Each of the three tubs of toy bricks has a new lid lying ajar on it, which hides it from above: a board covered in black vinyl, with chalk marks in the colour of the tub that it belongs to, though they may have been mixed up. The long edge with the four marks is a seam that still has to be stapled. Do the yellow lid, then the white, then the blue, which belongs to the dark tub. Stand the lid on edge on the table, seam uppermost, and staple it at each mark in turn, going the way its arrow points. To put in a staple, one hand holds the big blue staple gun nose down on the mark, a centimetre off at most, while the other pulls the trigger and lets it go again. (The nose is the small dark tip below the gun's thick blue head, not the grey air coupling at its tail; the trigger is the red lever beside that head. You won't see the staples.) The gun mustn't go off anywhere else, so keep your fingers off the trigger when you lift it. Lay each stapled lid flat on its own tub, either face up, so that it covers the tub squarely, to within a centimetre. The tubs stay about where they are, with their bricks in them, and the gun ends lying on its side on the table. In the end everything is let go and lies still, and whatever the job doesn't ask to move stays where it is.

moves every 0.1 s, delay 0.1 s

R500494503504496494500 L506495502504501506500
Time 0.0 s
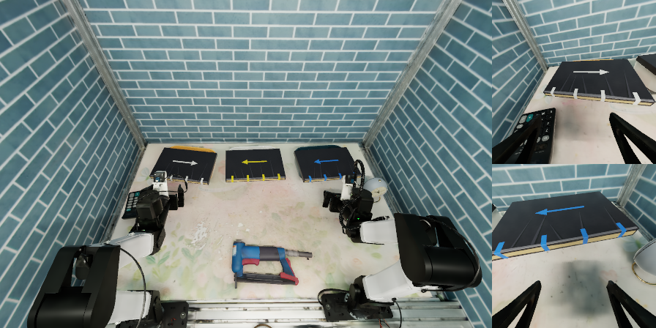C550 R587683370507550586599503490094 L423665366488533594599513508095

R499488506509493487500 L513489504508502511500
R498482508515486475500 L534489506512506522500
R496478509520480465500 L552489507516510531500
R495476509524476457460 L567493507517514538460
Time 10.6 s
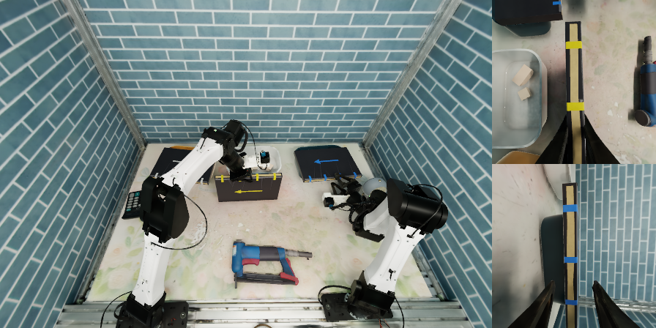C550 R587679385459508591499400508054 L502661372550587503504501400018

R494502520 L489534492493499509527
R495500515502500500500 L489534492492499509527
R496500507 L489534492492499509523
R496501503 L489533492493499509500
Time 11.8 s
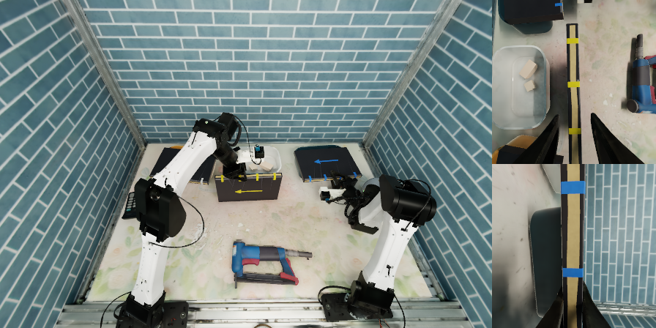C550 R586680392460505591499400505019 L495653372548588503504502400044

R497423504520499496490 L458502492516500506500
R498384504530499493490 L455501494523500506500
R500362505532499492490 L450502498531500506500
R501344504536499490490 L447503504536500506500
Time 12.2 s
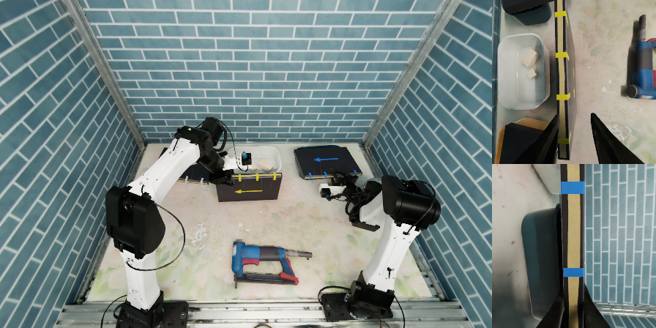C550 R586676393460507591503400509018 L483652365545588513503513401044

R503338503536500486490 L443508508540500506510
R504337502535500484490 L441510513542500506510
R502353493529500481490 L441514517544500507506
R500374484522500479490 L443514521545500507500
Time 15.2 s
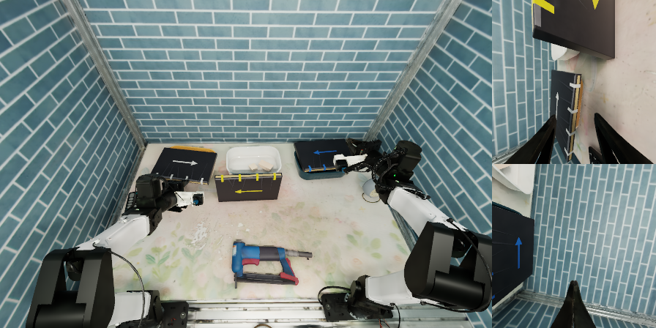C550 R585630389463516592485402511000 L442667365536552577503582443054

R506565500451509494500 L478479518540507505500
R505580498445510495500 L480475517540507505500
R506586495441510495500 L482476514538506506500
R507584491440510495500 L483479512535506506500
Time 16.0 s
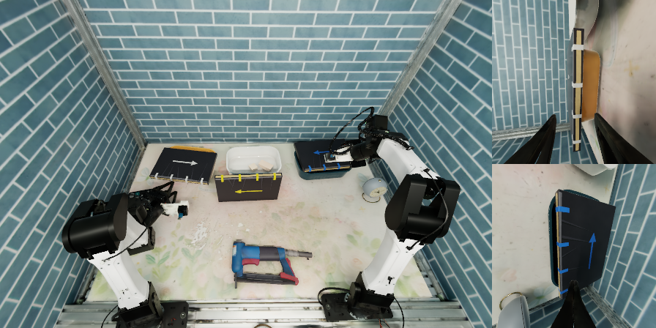C550 R591664396481587546486451586000 L426674371536515592500599485054

R497522488481504499500 L503485503508503502500
R496510489488502500500 L502489503505502501500
R495507490492502501500 L501493503503502500500
R495505494494501501500 L501494503
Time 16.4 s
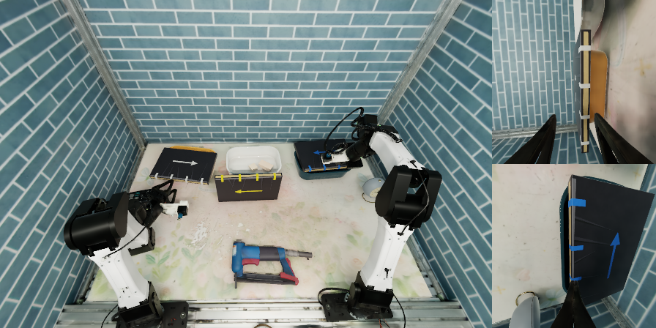C550 R591670395484594531488467594000 L427671371538509592498600491054

R495505497496501501500 L501496502
R495505498496501501500
R496505499497500501500
R497505499
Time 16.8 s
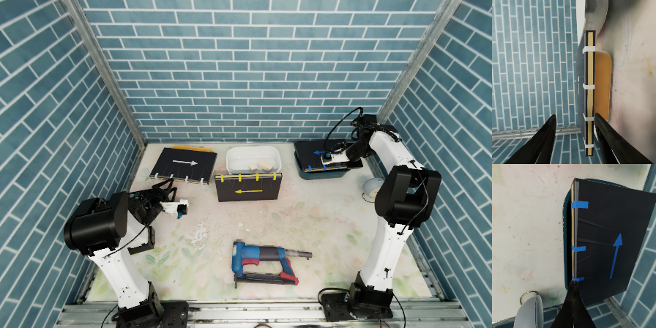C550 R591670394484594529489469594000 L427670372539507592498600493054

R498504499
hold
hold
hold
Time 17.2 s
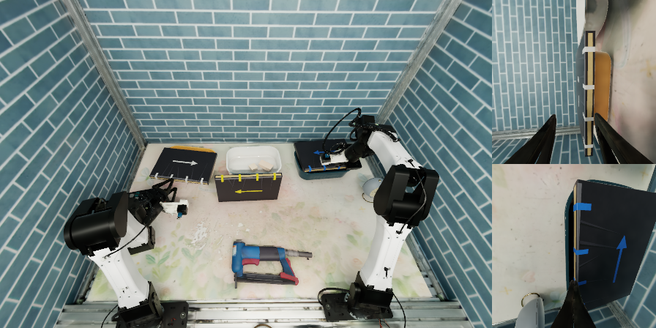C550 R590671393484595527489471595000 L427670372539507592498600493054

hold
R499504502
R499508504502500499500
R497516505
R496523505
R497524504
R500521505500500500500
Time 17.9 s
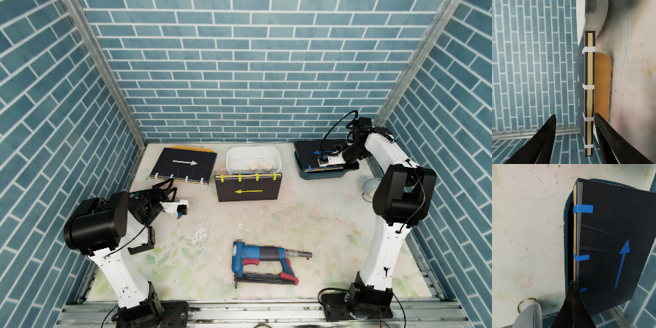C550 R589675394483595528488470595000 L427670372539507592498600493054

R501517504
R501513502
R501512502500501499500
R501513502
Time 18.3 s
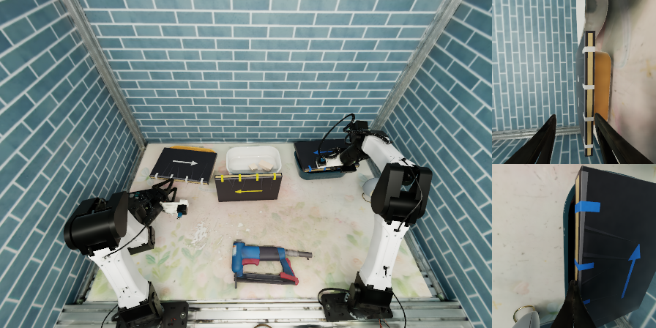C550 R589679395483595527488471595000 L427670372539507592498600493054

R502515502
R501517502499500499500
R501514503499500499514
R501510504500500499508
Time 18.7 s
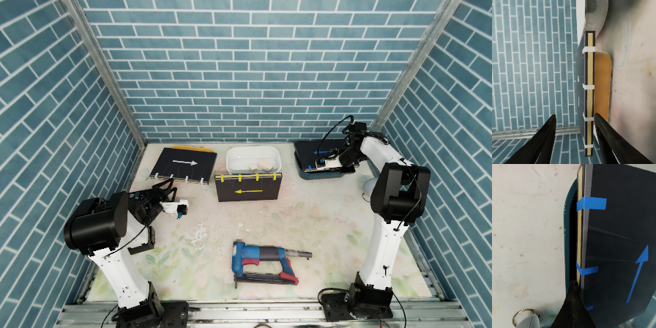C550 R589681395484595526489472595000 L427670372539507592498600493054

R501506505500500499510
R501507503
R501504503499500499509
R500504504499500499508
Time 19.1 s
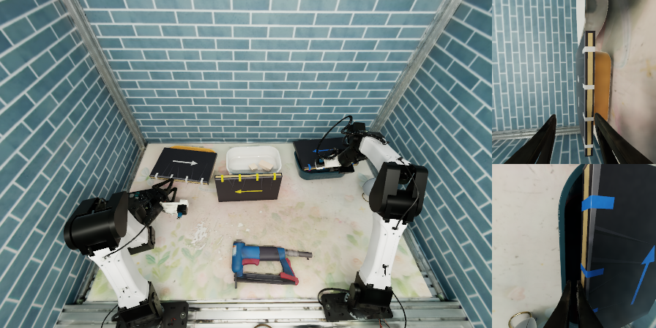C550 R589682397484595526489472595010 L427670372539507592498600493054

R500504505500500499511
R501504505500500499507
R501504504500500499505
R501505502
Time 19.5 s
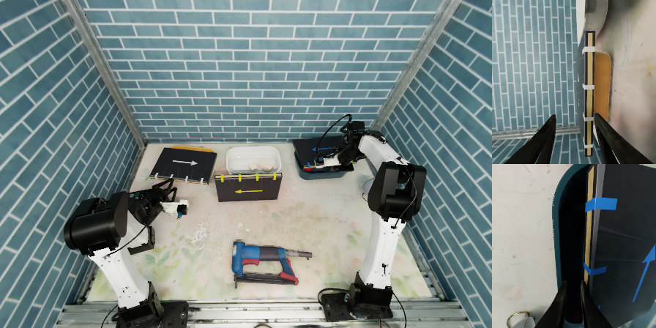C550 R588681398484595526489472595020 L427670372539507592498600493054

R501499501501499500500
R501493500
R500489499
R500484498
R499474501504498502500
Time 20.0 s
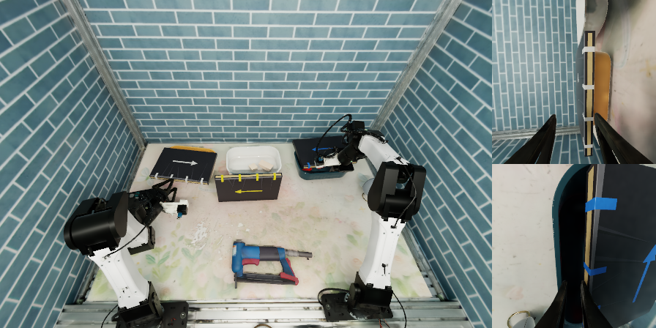C550 R588681398484595526489472595021 L427670372539507592498600493054

R498464506507498504500
R495464514513496508500
R493463524519494512500
R492465531524493515540
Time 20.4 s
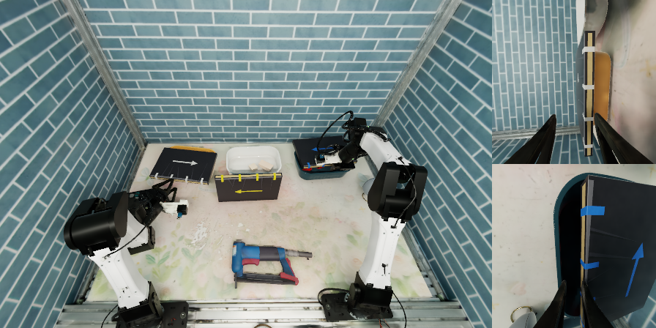C550 R588678397481595526489472595022 L427670372539507592498600493054

R491464538529492516540
R493469531526493513540
R496475518519494509529
R498477510513496506520
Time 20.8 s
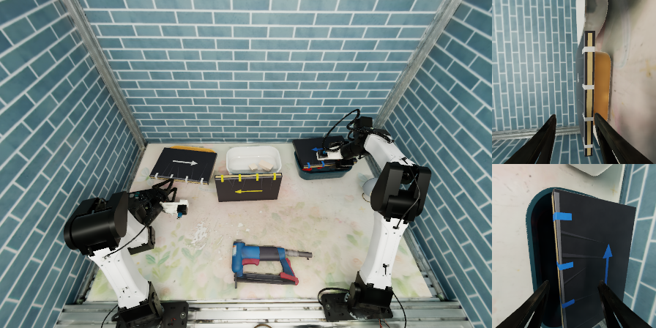C550 R586675405468586540491455589077 L427670372539507592498600493054

R499476507511497503506
R500478504509497502500
R501479502508498501500
R501480501507498501500
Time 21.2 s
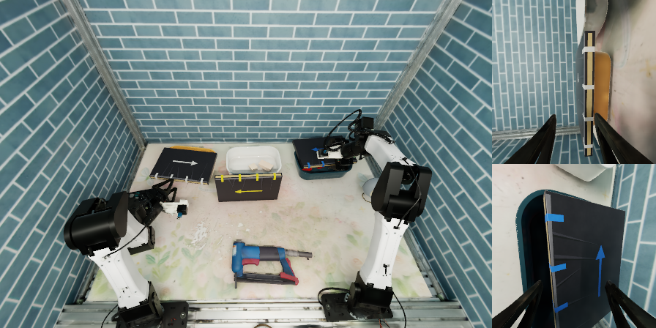C550 R585674407465583544491451586089 L427670372539507592498600493054

R502482501506499501500
R501487502504499500500
R500496500
R499504499
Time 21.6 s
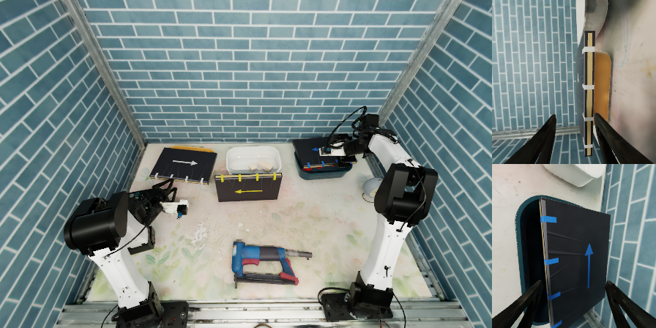C550 R586668408464580548490445583089 L427670372539507592498600493054

R499505499
R500504499
R500504500
R500504500
R500504500
R500504499
R500503500
R500503500
R500506501
R500508502
R501515506498500500500
R501522509497499500500
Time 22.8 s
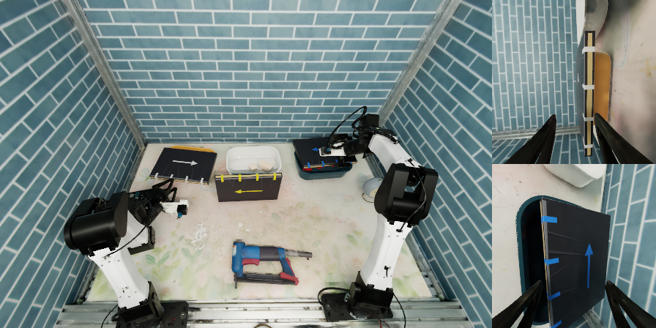C550 R586669408464580548489445583089 L427670372539507592498600493054

R501526512
R501526514
R500520514
R500515517
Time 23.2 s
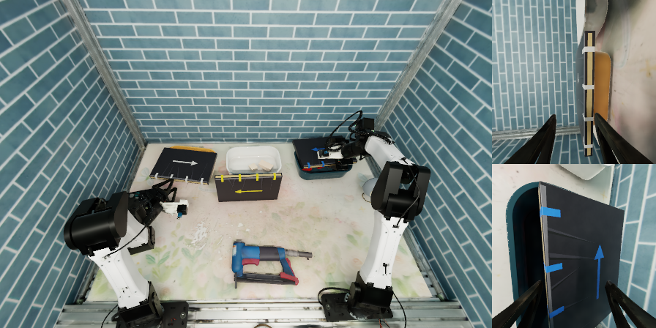C550 R586676410463582545489449585089 L427670372539507592498600493054

R499513517
R498513517
R497511513
R497509512
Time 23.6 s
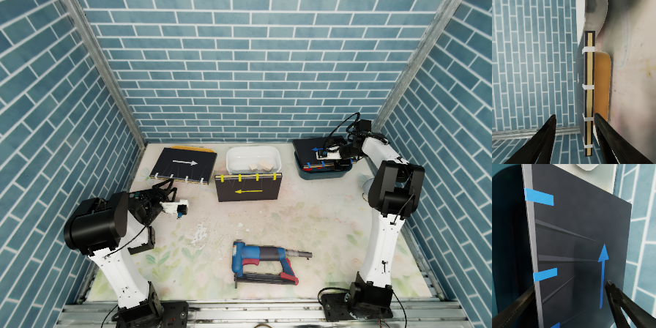C550 R587680413463581545489448585089 L427670372539507592498600493054

R497505509
R498503508
R498494511507499500500
R498485515513499501500
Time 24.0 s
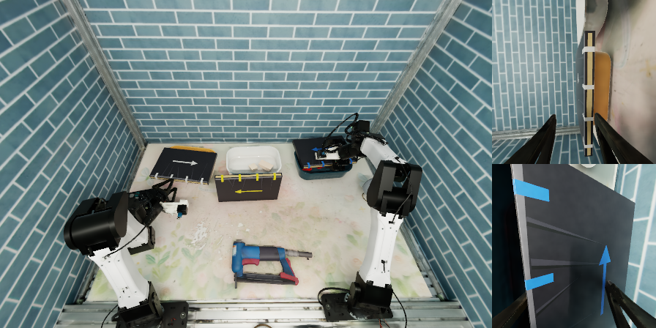C550 R586682414463581546489448584089 L427670372539507592498600493054

R497478515520499502500
R498467515526499503500
R499455512532499504500
R499448512536498504500
